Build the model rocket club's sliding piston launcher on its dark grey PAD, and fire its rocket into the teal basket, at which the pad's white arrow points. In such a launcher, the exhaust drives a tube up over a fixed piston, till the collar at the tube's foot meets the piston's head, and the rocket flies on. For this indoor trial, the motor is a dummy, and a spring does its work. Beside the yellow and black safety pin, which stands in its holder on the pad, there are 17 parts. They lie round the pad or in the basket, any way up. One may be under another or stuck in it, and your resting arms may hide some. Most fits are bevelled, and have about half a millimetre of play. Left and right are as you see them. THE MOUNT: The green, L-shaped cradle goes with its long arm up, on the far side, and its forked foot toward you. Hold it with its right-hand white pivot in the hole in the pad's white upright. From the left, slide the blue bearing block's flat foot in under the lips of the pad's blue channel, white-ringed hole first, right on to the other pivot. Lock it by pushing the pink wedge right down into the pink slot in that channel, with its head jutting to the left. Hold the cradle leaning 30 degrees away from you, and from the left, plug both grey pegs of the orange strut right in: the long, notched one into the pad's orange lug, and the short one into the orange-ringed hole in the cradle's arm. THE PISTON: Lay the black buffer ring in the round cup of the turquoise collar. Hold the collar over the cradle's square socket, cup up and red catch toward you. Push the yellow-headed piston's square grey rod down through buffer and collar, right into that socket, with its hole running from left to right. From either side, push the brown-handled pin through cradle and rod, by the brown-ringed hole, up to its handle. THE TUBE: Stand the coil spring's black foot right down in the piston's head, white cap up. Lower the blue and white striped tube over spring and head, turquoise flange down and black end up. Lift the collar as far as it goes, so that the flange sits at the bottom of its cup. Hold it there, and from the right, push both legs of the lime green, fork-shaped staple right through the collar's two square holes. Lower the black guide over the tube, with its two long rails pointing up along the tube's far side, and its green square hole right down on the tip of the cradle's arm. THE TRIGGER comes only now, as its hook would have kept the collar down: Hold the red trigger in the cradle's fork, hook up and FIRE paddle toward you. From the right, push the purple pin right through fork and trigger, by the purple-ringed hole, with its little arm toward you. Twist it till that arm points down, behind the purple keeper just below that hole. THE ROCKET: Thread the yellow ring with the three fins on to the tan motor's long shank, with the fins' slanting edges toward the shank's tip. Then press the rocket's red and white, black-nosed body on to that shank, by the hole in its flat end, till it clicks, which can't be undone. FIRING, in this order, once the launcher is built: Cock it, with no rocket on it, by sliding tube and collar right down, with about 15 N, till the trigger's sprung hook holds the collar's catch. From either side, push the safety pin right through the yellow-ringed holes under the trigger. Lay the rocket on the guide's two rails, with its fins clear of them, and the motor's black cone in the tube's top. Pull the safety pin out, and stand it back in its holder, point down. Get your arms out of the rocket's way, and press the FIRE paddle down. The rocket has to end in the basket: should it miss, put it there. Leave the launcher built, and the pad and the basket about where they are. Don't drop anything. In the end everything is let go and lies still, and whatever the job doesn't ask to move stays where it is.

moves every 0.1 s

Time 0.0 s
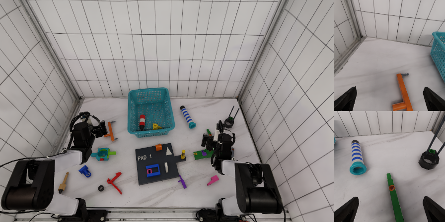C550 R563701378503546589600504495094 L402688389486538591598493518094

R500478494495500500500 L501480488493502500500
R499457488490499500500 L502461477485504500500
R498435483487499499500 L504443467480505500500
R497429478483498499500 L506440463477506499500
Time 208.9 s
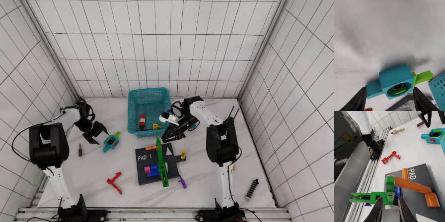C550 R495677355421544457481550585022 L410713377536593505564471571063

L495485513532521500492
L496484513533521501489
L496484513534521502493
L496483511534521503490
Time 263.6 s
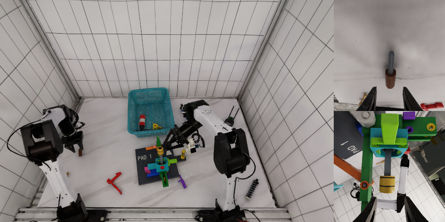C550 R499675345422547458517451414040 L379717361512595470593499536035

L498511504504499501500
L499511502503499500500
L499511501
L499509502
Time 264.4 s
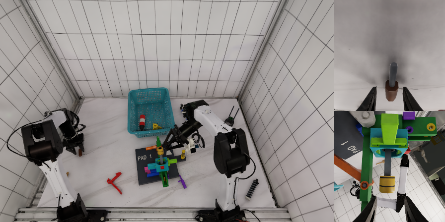C550 R499675345422547458517451414040 L379722361512595472593499536035

L500505503
L500505502
L500505501
L501504501
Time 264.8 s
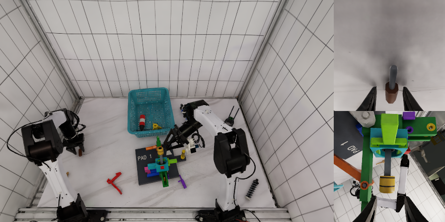C550 R499675345422547458517451414040 L379722361511595472593499536035

L500503501
L500502501
hold
hold
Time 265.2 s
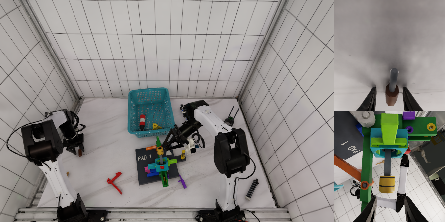C550 R499675345422547458517451414040 L379723361511596473593499536035

hold
L501500500500500500472
L501500500500500500472
L501500500500500500485
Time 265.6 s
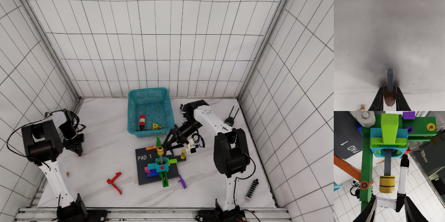C550 R499675345422547458517451414040 L379723361511596473593499536015

L501500500500500500493
L501500500500500500493
L501500500500500500493
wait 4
R500499499506498502500 L501485500
R500498499513496504500 L502470501
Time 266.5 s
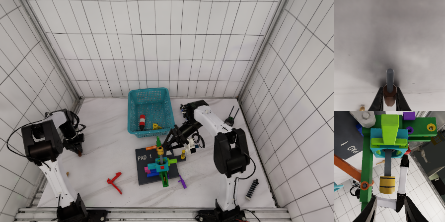C550 R499676345422547458517452414040 L379723361511595473593499537015

R500497499514496504500 L502466502
R499493499518495505500 L510462514507497502490
R499492499521494505500 L518463524512494504490
R500494499520494505500 L522464527515493505490
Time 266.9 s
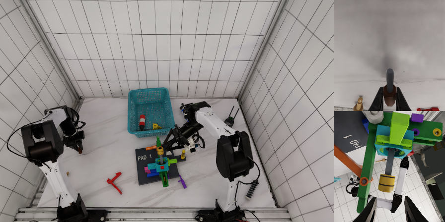C550 R499675345421548462522465409040 L382717363511596475592500539015

R500495500521493504506 L526464533517491505490
R500496501522493504506 L526466536520489504490
R500498501521493503500 L525469536520488504490
R500497500522493503500 L527468537521488502490
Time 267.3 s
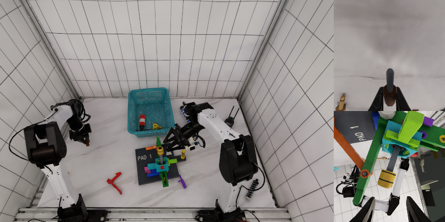C550 R499673345420550466528481406045 L391711372509599490589497546015

R500497501522493503500 L529468535521489501490
R499497500523492503500 L531468535521489500490
R499497500523492503500 L533466534521490498490
R499497501523493502500 L534465534522490497490
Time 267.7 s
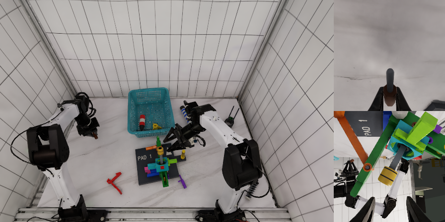C550 R499672344419551471533498406045 L402705380509599505584489553015

R498496501523493502500 L534464533522491496490
R498497502519494502500 L525468526518493497490
R498497503519494502506 L526467526519494496490
R499498503520494502506 L529466526520495496490
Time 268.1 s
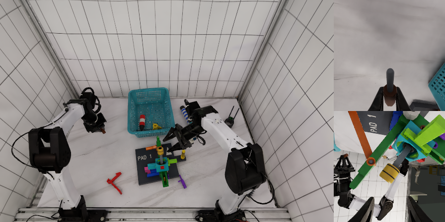C550 R499671344419553474537512408049 L411701386512598518580480556015

R499497502522494502500 L534462527521496495490
R498495502519494501500 L528463524519497496490
R498494503520494501500 L529462524520497494490
R497496505521494501500 L531461522520497493490
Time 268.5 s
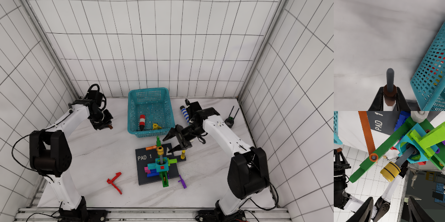C550 R499670343419554477540524412051 L421696390516594529578470555015

R498495505522494502500 L536458522521497493490
R498496504520495502500 L530460521519498494490
R498495505520495502500 L532458520520499493490
R497495506521495501500 L532457518520499492490
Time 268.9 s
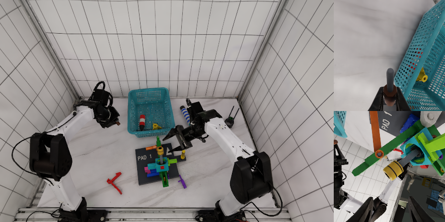C550 R499669343418554481542536417051 L432691393521590539576460552015

R497494507523494502500 L536455518521499491490
R497495507520495501500 L530457517520500492490
R497495507520495501505 L532454515520500491490
R497495508521495501505 L533452513520500490490
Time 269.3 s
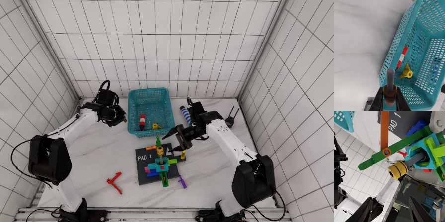C550 R499668344417554485545547424054 L442686395527584548573450547015

R497494508523494502500 L537448512521501489490
R497494508521495502500 L531452512520501490490
R497493509522495502500 L532450510520501489490
R497493510523495502500 L533449508520501488490
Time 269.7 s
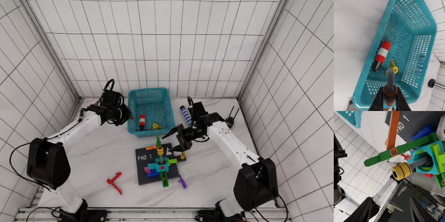C550 R499667345417554489546558433055 L452680395534576555569440541015

R497492511524495502500 L538445506521502487490
R497492511521496501500 L531448506519502489490
R496492511522496501500 L531445504519502488490
R496492512523495501500 L531444502519502486490
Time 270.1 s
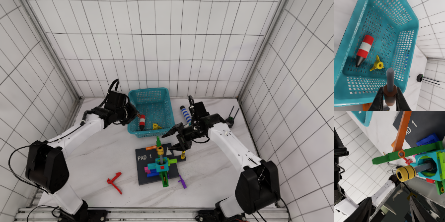C550 R499666346416554493547566442055 L462674394542568560564431533015

R496491512525495502500 L535441498520502485490
R496491511522496501500 L529445499519502486490
R497490512522496501500 L530442497519502485490
R497489513523496501500 L529440496518502484490
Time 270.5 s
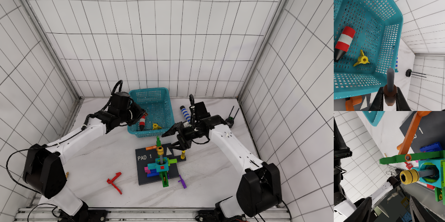C550 R499665347415553496548574453055 L472668391550559564558423526015

R496489514525495502500 L532437493519503483490
R497490513523496502500 L526441494518503485490
R497489514523496501500 L525440491517503484490
R497488515524497501500 L525438489517503483490
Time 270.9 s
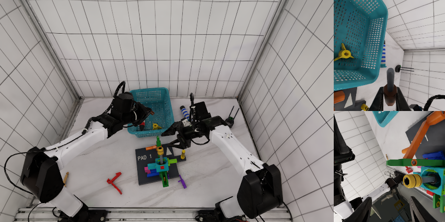C550 R498664349414552499549580465055 L480661388558549565551416519015

R497487516526497502500 L529434484517504481490
R498487514523497501500 L524439487516503483490
R498485517527496502500 L514447494514501487490
R497483521531496502500 L504455500513499490490
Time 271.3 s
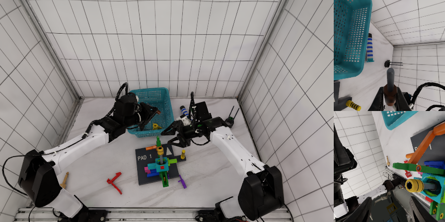C550 R498663350413550503548585479055 L488655383565540565543410512015

R497481524535495502500 L499461502511499492490
R497480524537495502500 L498463502511499493490
R498479526538495501500 L498463502511499494490
R499479527539496501500 L498463501511499494490
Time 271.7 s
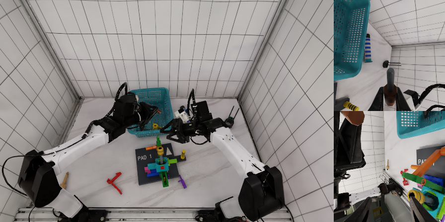C550 R497661353412547508547588500055 L488654383565538565541410512015

R500477528539496501500 L498466501510499494490
R500477529539497501500 L499474501508500496490
R500475529540497500500 L500486502505500498490
R500476529540497500500 L501496503
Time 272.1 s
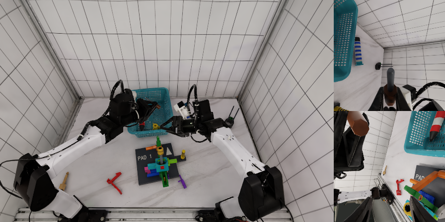C550 R497657359411542517545584530055 L488645383567529568536407504015

R501476529540498499500 L500500502
R501476530539498499500 L500501502
R502476529539499498500 L500501502
R502476529539499498500 L500501502
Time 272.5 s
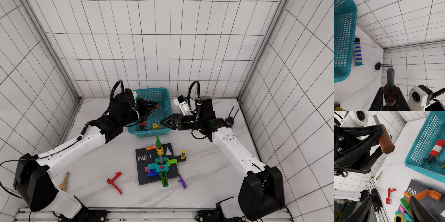C550 R497653363410537523544574552055 L488645383567529568536407503015

R502477529539499498500 L500501502
R502477529538499498500 L500501502
R501483524529500498500 L500502502
R501484523527501498500 L500503501
